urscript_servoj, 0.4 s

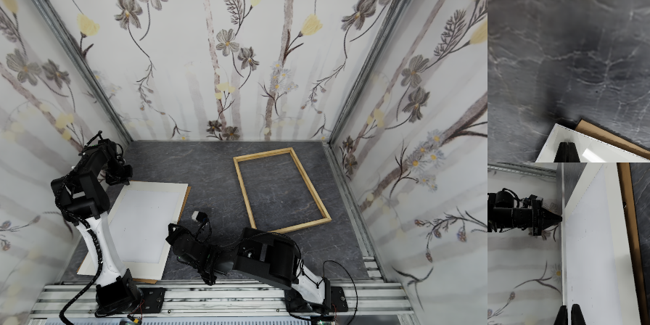R joints 74 124 62 47 27 88, 222 205 80, 68 69 -25, -5 -29 -96, 2. L joints 21 139 118 -64 1 0, 461 487 20, 9 3 -100, 36 -93 1, 0. Camera -60 -60 803, 64 -1 -77, -1 -100 1
servoj([1.2944, 2.1654, 1.0755, 0.8194, 0.4789, 1.5394]) # right
rq_move(250) # right
servoj([0.3744, 2.4210, 2.0646, -1.1197, 0.0254, -0.0077]) # left
rq_move(255) # left

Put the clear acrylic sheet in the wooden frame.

servoj([1.2916, 2.1074, 1.0696, 0.8029, 0.4917, 1.5124]) # right
rq_move(255) # right
servoj([0.3842, 2.4333, 2.1866, -1.2520, 0.0265, 0.0069]) # left
